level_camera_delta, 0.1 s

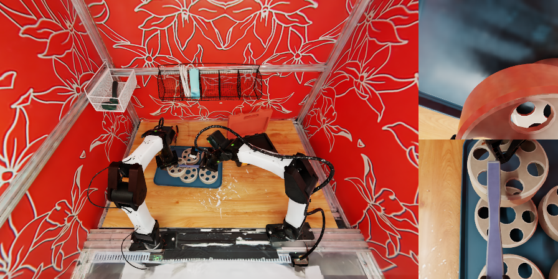R -54 717 425, -66 75 7, 10 0 99, 12. L -218 765 446, 0 100 0, 93 0 36, 41. Camera 865, -2 77 64, 100 2 0

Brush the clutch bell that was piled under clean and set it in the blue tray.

R517527499497501491488 L499500499500500501479
